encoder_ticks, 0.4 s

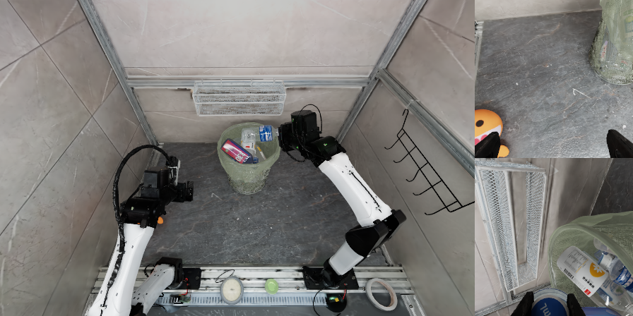R joints 27 96 109 -41 11 94, 449 -114 383, 85 22 -48, -46 -15 -88, 29. L joints -7 53 65 -55 0 1, 268 276 283, 73 -8 -68, -11 -99 -1, 91. Camera -114 57 902, 64 0 -77, 0 -100 0
2356,3145,3288,1578,2170,3118,29,1974,2653,2792,1427,2045,2055,91

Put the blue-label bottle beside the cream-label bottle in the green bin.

2393,3197,3313,1713,2177,3226,2,1975,2662,2793,1426,2043,2053,92
